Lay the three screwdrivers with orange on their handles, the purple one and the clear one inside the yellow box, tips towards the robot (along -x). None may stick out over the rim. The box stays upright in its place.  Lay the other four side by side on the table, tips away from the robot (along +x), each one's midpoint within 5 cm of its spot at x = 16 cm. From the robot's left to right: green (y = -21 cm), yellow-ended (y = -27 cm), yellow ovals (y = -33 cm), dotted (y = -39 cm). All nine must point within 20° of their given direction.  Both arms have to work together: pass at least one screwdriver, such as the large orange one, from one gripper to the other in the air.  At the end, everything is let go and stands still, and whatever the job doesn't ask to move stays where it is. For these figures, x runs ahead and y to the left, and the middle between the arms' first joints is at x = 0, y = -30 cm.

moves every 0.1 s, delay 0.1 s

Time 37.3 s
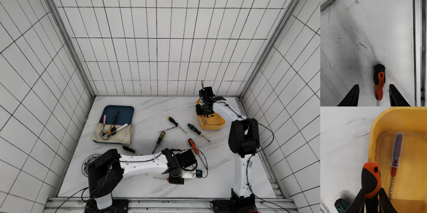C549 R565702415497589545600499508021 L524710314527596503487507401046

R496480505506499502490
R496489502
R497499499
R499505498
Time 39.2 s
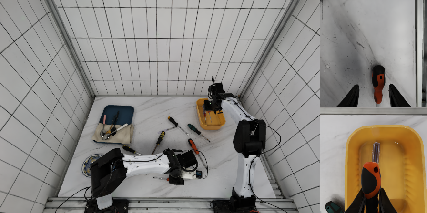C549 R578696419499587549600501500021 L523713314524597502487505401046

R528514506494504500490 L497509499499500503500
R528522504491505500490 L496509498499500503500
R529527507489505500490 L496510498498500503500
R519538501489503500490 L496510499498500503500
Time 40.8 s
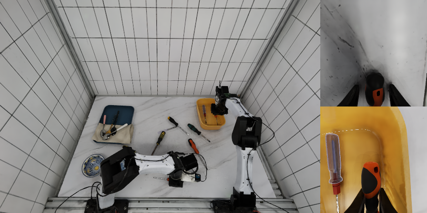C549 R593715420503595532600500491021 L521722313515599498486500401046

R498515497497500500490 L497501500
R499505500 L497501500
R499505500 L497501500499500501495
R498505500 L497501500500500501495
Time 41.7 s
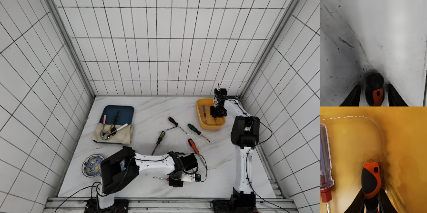C549 R593719419503596529600499491021 L521722312515599498486500401042

R499504500499500500508 L499501500500500500460
R499504500499500500507 L499501500500500500477
L498501500500500500476
L498501500500500501476
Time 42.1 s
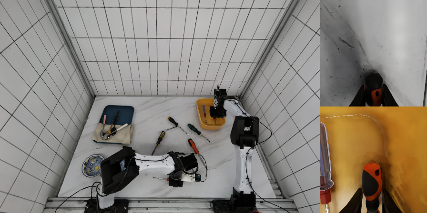C549 R593720419503596529600499491029 L521722312515599498486500401025

L498501500
L498501499
R500485500503500500500 L502485501502500495490
R500468502506500500500 L506469503504500491490
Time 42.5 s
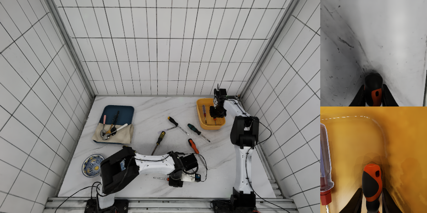C549 R593720420503596529600499491029 L521722312515599498486500401025

R498446500511500502500 L511457513504494486490
R496424499517501504500 L517448523504488482490
R496425500517501504509 L515460519502489485490
R492420500522502508509 L517469524500485486490
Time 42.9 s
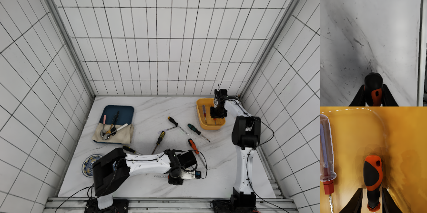C549 R592716417502595530600501491031 L522714315523597501490504401025

R488427494523502512505 L519473526499484486490
R487441487520502513500 L520473526499484486490
R485441486521502515500 L523472530498482485490
R484440486524503518500 L524473532497481485490
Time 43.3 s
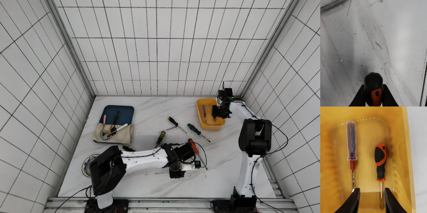C549 R589705411494591540599511490038 L524710321529596504505503400025

R487445488522502516500 L522476528497483486490
R485445487523502518500 L522479532497482486490
R483446486524501519500 L521481534496480486490
R487453486521501517500 L520483530496483488490
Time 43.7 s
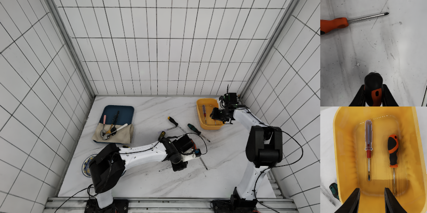C549 R582699403481584550596527491038 L528706329537593507522498402025

R486451484522500518500 L521480534496482486490
R484449484524499519500 L522478536496481485490
R486453483521498517500 L520480533497483486490
R484451482522497518500 L520479537497482486490
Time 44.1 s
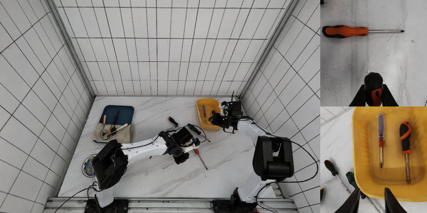C549 R577696393468575558590543493038 L531703338543590510538492408025

R482451480523496519500 L521478538496482485490
R484456480520496516500 L520478535497484486490
R483457479520495516500 L520476540497483484490
R483456479521494517500 L520475543496482483490
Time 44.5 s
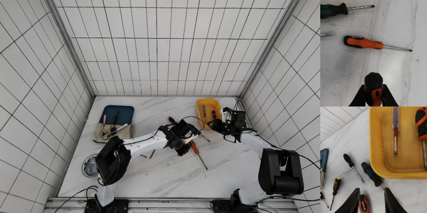C549 R572693384455563563582558500038 L534701348548587513552484416025

R487461481519495514500 L520477538497484485490
R486462482518494513500 L520476541497483484490
R485461484519493513500 L520475541496483483490
R487465484517494511500 L519475537497486484490
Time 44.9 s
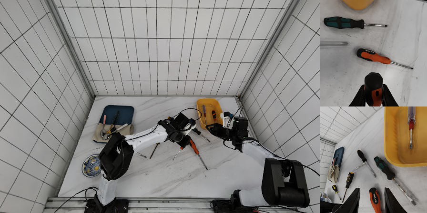C549 R567690377445551566573568508038 L537698358554582517563474427025

R487465485517494510500 L519474542496485483490
R486464487517494509500 L520473544496484482490
R488466489516495508500 L520474539497486484490
R487469492514496506500 L521474539496486483490
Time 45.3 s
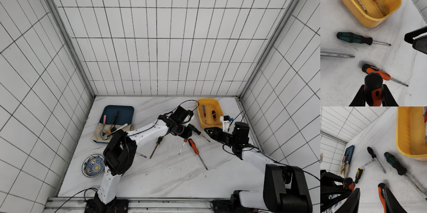C549 R563689371437542566565574515038 L541695369560577522570463439025

R486471495514496505500 L521473536496488483490
R486473496513496504500 L522473536497488483490
R491474497512497503500 L516477528498491486490
R494475499511498502500 L516478523499493488490
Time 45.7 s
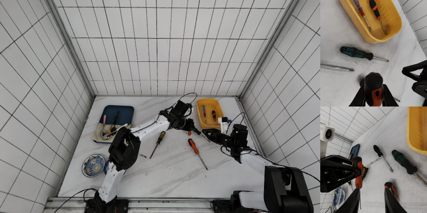C549 R559688370433537565561577519038 L546692378565572525572453450025

R496477500511499502500 L517478520499494488490
R497478499510499501500 L517478520500495488490
R498480499509500501500 L515479518500495489490
R498481500509500501500 L513480518500496490490
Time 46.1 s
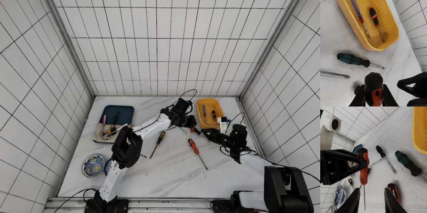C549 R558687370432535565560577522038 L549690382568569526572446456025

R498481500509500501500 L513479518501496490490
R499482501509500501500 L512480517501497491490
R500482501508500500500 L511481516501497491490
R500483501508500500500 L510482515501497492490
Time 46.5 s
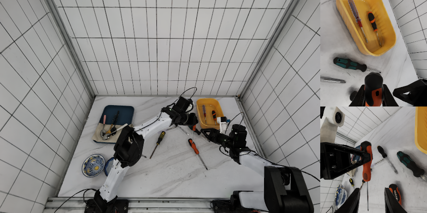C549 R557686370432533565559577523038 L551689384570567526571442459025

R500483500508500500500 L508484512502498493490
R500483500508500500500 L506485510502498494490
R500485500507500500500 L505485509503499495490
R500486500506500500500 L505485509503499495490
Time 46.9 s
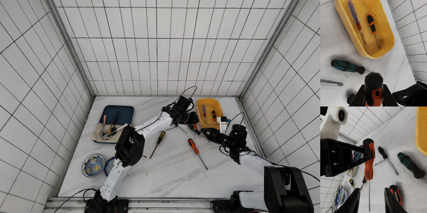C549 R557685370432532566559577525038 L552688386571566526570440461025

R500491500504500500500 L505485509503499495490
R500496500 L504487508503499495490
L503491507503499496490
L502495504
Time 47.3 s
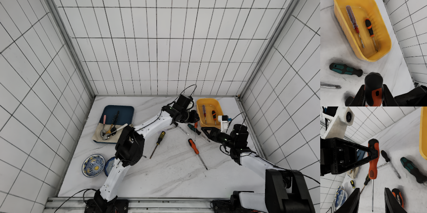C549 R557682370432529567559575528038 L553685387572563528569439461025

L501498501
hold
hold
L499502498
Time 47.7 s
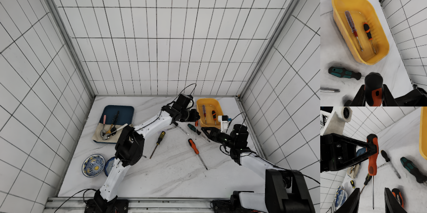C549 R557682370432529567559575528038 L554684388574561530567438460025

L499503498
L499503498
L499503498
L499502498
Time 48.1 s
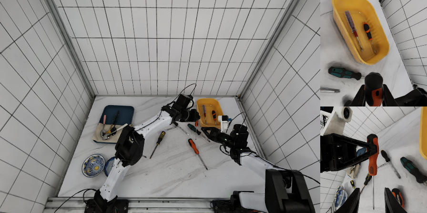C549 R557682370432529567559575528038 L554684388574561530567438460025

hold
L500498499
L500497499
L500497499
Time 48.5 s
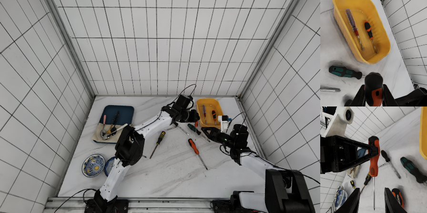C549 R557682370432529567559575528038 L554685388573562529568438461025

R489510502 L500497500
R478520504 L500497500
R480519505 L500497500
R484516510 L500497500
R486506516505504499500 L500497500
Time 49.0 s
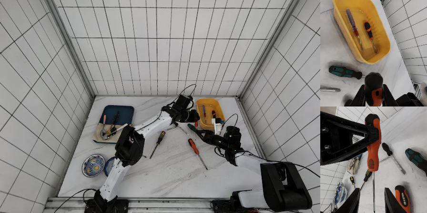C549 R550689369429531563558576527038 L554685388573562529568438461025

R490502515505504499500 L500497500
R495499512504503500500 L500497500
R503493511504504500500 L500497500
R504493510504503500500 L500497500
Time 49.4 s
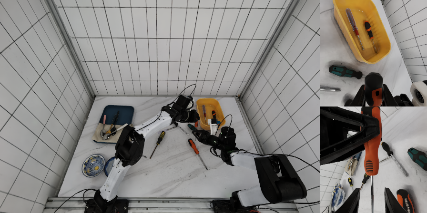C549 R546691370430531564559576528038 L554685388573562529568438461025

R503495508503503500495 L500497501
R503495508503502500495 L500497501
R502496507 L500497500
R501497505 L500497500
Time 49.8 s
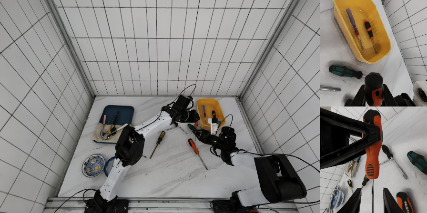C549 R547691371431530566560575528033 L554686388573562529568438461025

R500497504 L500497500
R500497502 L500497501
R501499501500500500467 L500497501
R500500500500500500467 L500497500
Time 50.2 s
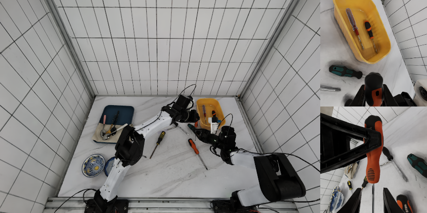C549 R547690372431529566560575529024 L554686388573562529568438461025

R500501500500500500487 L500497500
L500498500
L500498500
L500498500
L500498500500500500520
L500498500500500500520
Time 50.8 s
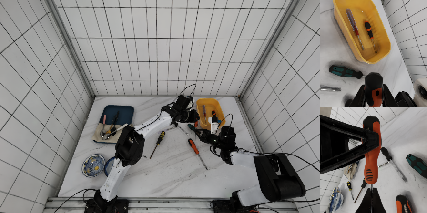C549 R547690373432529567560575528003 L554685388573562529568438461025

L500498500500500500518
hold
hold
hold
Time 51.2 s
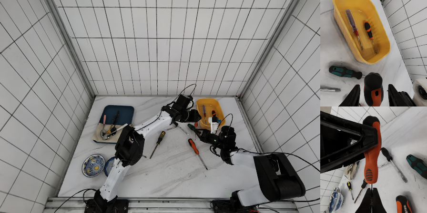C549 R547690373432529567560575529003 L554685388573561529568438461043

L492493497
L484487494
L473482491502502503500
L463485491504504506500
L466504496507508512483
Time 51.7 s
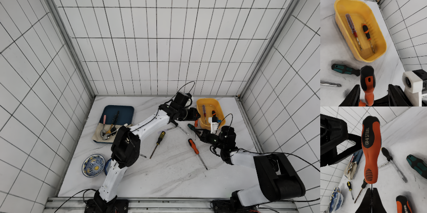C549 R547690373432529567560575529003 L550677387574560531567439458043

L474524500509511517483
L484543502509513521490
L488550504510515523500
L491552508511515524500
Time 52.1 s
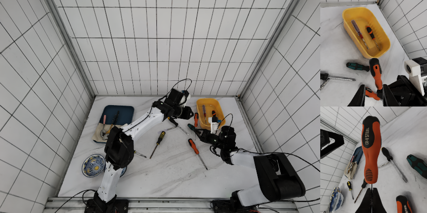C549 R547690373432529567560575529003 L542674386570564532569452445027

L492556510511516524500
L491559510510516525500
L490558509509517525500
R509498499499502498498 L490556509509518525500
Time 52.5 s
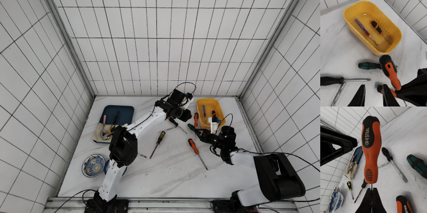C549 R547690373432529567560575529003 L540682389562572532566474430027

R518496500498503497498 L490554508508518525500
R529494509496507493498 L489554507507518524500
R535492517495509490498 L489553506505517523500
R529492519495508490498 L490550503503514520500
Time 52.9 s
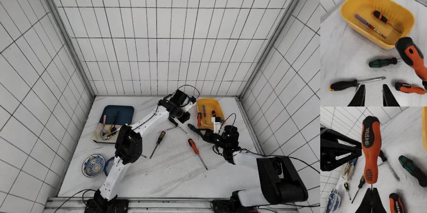C549 R553689374436533569564573525003 L539689393553578532556496417027

R531496521493509488498 L491548502502513518500
R533501522491509487498 L491547502501513518500
R537502525490510486498 L492547503501513518500
R539506528489509484498 L492548503500514518500
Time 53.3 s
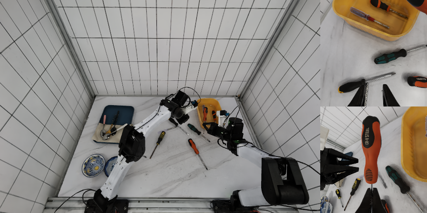C549 R562685382445541573572567518003 L537694395547583532545509411027

R537513528486508482498 L490550500499514518500
R533515524485507483498 L489548499498512517500
R529516525484504481498 L490547498498511516500
R527518527483503480498 L490545498498511516500
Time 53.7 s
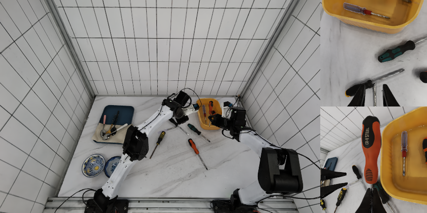C549 R572685393457554572583556508003 L536698397541586531532518407027

R521517519485502483498 L492542497497509513500
R514520518484500482498 L492539496501520515500
R508522515484498482498 L493537494504528517500
R505518516486498484498 L494534495505529516500
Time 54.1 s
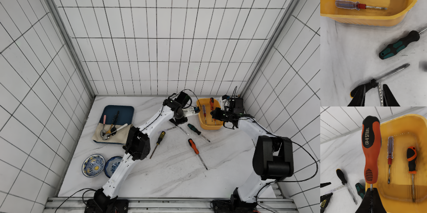C549 R577688404467567566591542502003 L535701398537588530517525405027

R498518509487497486498 L495533496507534517500
R494517503488498488498 L495534496508536517500
R493514503489498489498 L496534496508536517500
R494512503491499491498 L496534495506532516500
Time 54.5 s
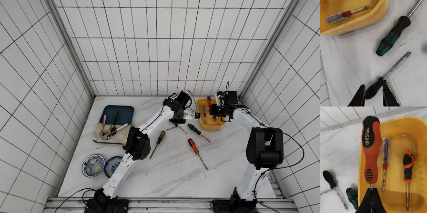C549 R576692410473576559595531503003 L535701398536588529483537409027

R497510500492500493498 L496534495503525514500
R498509499493500494498 L496534495503523513500
R498508499494501495498 L496534495502522513500
R496507500494500495498 L496535495502523513500
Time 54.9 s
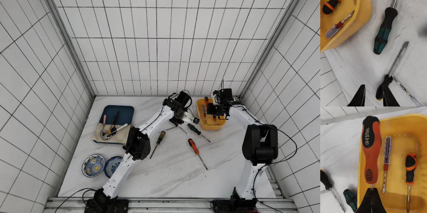C549 R574694412476580555597526504003 L535700398536589529457544421027

R494507500495500495498 L496535495503524513500
R495506500495500495498 L496535495502521512500
R497505498495501496498 L496536494499515510500
R500504497496501497498 L496534495497508508500
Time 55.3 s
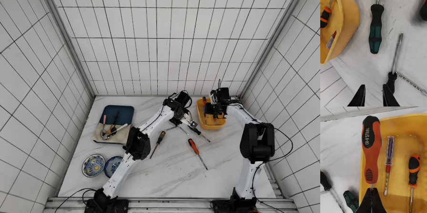C549 R572695413478582553597524505003 L535701398535589529438545436027

R502503496496502498498 L496533495496504506500
R502503496497501498498 L496532495495502505500
R501503497497501498498 L496533495494501505500
R501503498497501498498 L497529495494501504500
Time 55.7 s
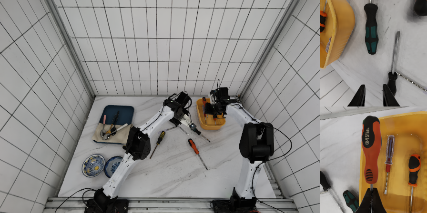C549 R572696412479583552597522504003 L535702398535589529434545440027

R500502499 L497528495495500504500
R499501499 L497523495495500503500
R500501498 L498514496497500502500
L499505499
